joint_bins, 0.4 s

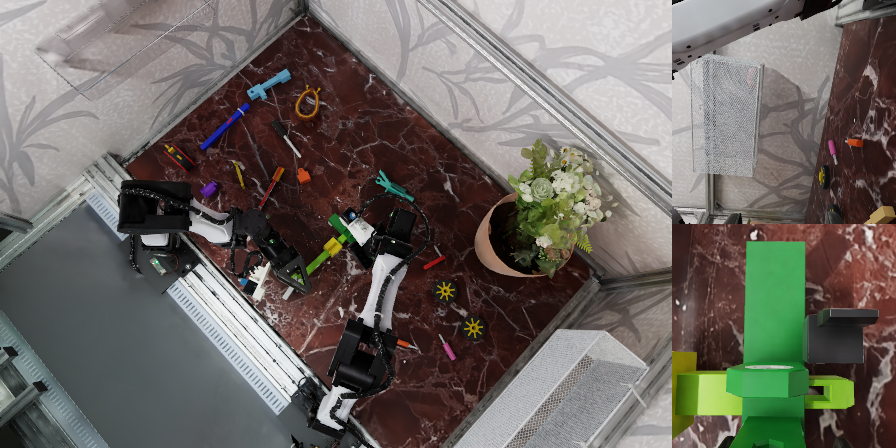R joints 25 122 88 -47 -29 -60, 360 -50 34, -7 50 -87, 100 -2 -9, 43. L joints -43 104 27 76 52 83, 180 -50 148, -10 -100 -1, -13 2 -99, 37. Camera 179 -152 1166, 15 15 -98, 71 -70 0

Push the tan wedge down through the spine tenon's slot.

125 127 133 119 127 124 119 128 128 128 128 128 128 104
